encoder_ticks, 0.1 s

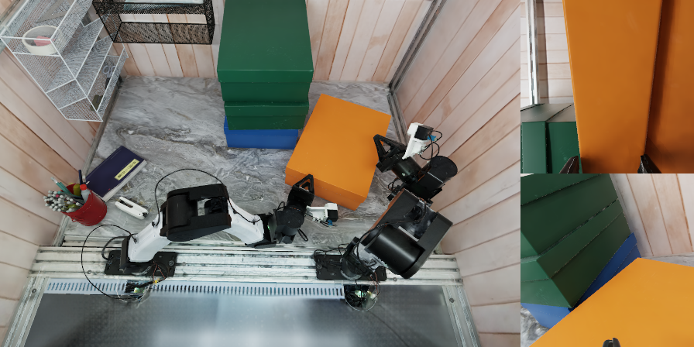R joints -41 74 23 52 -73 24, 310 -368 211, 86 51 1, 46 -78 -41, 0. L joints -79 131 65 60 -54 85, 227 -184 101, 90 -43 -4, -3 2 -100, 36. Camera -174 -43 860, 49 1 -87, 2 -100 0
1576,2894,2306,2643,1220,2325,0,1147,3535,2793,2728,1431,3020,36

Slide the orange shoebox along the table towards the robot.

1576,2894,2306,2643,1220,2325,0,1088,3482,2695,2767,1381,3013,26
